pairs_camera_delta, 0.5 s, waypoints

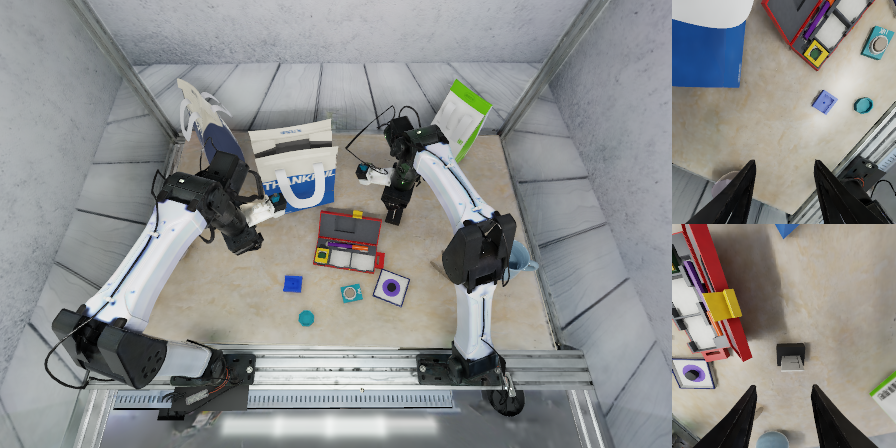R 156 -70 837, -8 40 91, 34 -85 40, 54. L -199 28 719, 14 33 93, 49 79 -36, 56. Camera 850, 0 -43 -90

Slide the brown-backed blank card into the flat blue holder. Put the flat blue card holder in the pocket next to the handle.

R: position x=+25 y=-5 z=+15 rotation rx=-1.3 ry=+4.8 rz=-1.8 grip=-1 | L: position x=+62 y=+98 z=+74 rotation rx=-2.6 ry=+3.1 rz=+26.1 grip=+1
